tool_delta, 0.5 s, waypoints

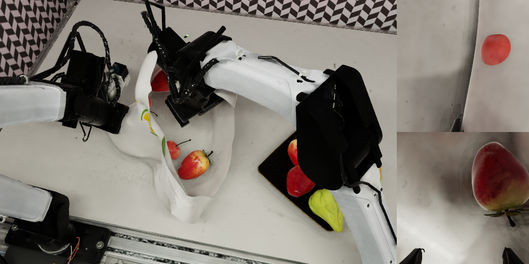R -10 625 460, 2 95 32, 83 -19 52, 68. L -199 666 467, 20 87 45, 91 0 -40, 2. Camera 690, -1 84 54, 100 1 0

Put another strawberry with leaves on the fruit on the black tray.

R524506496498502500499 L500500500500500500498
